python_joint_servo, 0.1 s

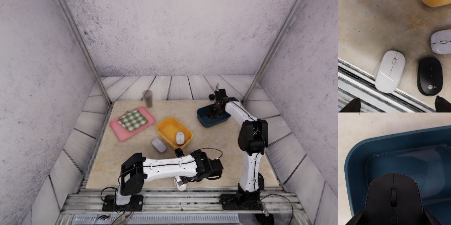R joints 7 124 106 -46 -3 -5, 525 -238 116, 44 9 -89, 22 -98 1, 62. L joints -79 110 95 -82 -19 -111, 118 -14 140, 29 17 -94, 50 -86 0, 85. Camera -124 63 885, 65 0 -76, -1 -100 -1
right.servo_j([0.130, 2.167, 1.858, -0.808, -0.053, -0.096])
right.gripper.move(0.062)
left.servo_j([-1.375, 1.921, 1.659, -1.439, -0.332, -1.932])
left.gripper.move(0.085)

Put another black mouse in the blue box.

right.servo_j([0.117, 2.261, 1.991, -0.861, -0.144, -0.249])
right.gripper.move(0.056)
left.gripper.move(0.086)
